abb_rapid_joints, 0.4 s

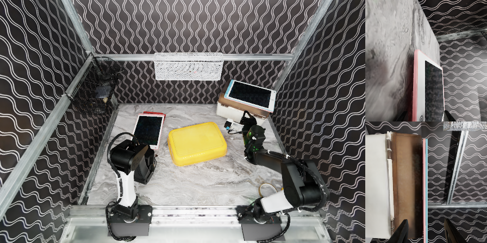R joints 8 87 35 52 14 -90, 443 -279 229, 100 -9 0, 1 0 100, 47. L joints -18 115 16 76 -38 -96, 359 302 34, 88 37 -30, 33 -1 94, 50. Camera -119 58 882, 62 0 -78, 1 -100 0
T_ROB_R: MoveAbsJ [8.1,86.9,35.3,51.6,13.6,-90.0], vmax, fine, tool0;
T_ROB_R: g_MoveTo 46.5;
T_ROB_L: MoveAbsJ [-17.8,114.5,16.2,76.0,-37.9,-96.4], vmax, fine, tool0;
T_ROB_L: g_MoveTo 49.7;

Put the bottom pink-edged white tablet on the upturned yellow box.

T_ROB_R: g_MoveTo 47.0;
T_ROB_L: MoveAbsJ [-16.3,116.0,21.5,74.2,-34.9,-95.1], vmax, fine, tool0;
T_ROB_L: g_MoveTo 50.2;
